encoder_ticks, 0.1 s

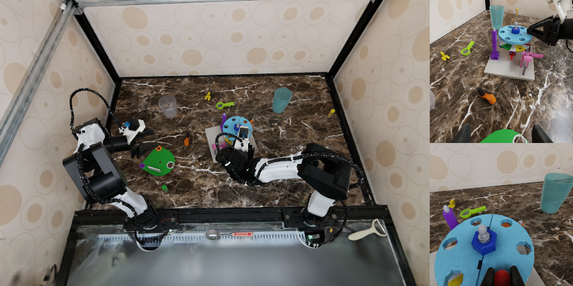R joints 64 100 44 15 68 40, 299 -57 126, 95 -16 -26, -17 -99 -1, 17. L joints 32 92 60 -78 66 112, 268 288 181, 35 -85 -38, -92 -38 0, 58. Camera -150 43 923, 47 1 -88, -2 -100 -2
2775,3191,2549,2213,2821,2502,17,2415,3100,2733,1160,2798,3317,58

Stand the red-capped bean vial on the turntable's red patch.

2775,3191,2549,2213,2821,2502,30,2415,3100,2733,1160,2798,3317,59
